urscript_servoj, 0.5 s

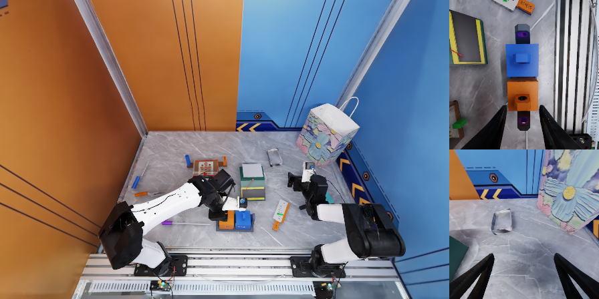R joints 1 86 20 42 2 0, 376 -307 95, 92 -3 -40, -3 -100 1, 92. L joints -47 84 61 -52 14 43, 173 57 119, -1 -34 -94, -100 3 0, 49. Camera -124 54 879, 64 1 -76, 1 -100 0
servoj([0.0140, 1.5013, 0.3441, 0.7402, 0.0313, 0.0045]) # right
rq_move(0) # right
servoj([-0.8275, 1.4620, 1.0614, -0.9157, 0.2454, 0.7451]) # left
rq_move(118) # left

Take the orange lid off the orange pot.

servoj([-0.8404, 1.4955, 1.0006, -0.8128, 0.2369, 0.7245]) # left
rq_move(116) # left
